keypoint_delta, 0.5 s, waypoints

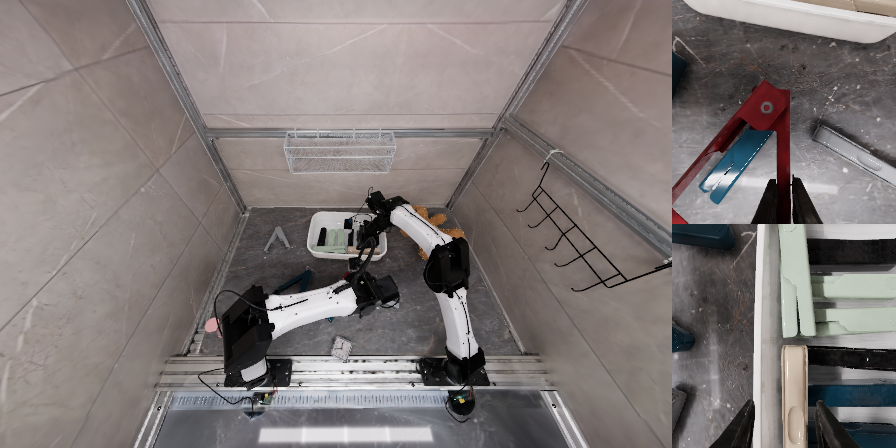R 98 683 471, -47 88 -2, 8 7 99, 43. L 63 674 263, -5 87 49, 99 -1 11, 8. Camera 801, 0 76 64, 100 0 0

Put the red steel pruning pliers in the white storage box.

R581489465481495520494489528 L446467584515502493532501504
